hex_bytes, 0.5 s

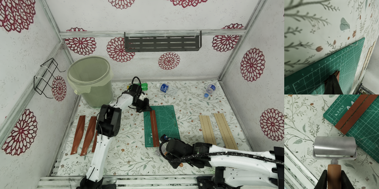R 125 798 246, -36 89 28, 73 8 68, 23. L 43 858 580, 71 71 4, 71 -71 3, 0. Camera 878, -1 77 64, 100 2 0

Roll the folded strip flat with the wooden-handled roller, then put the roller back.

9197A98775536B1B9EFFF800800800800800800FFF
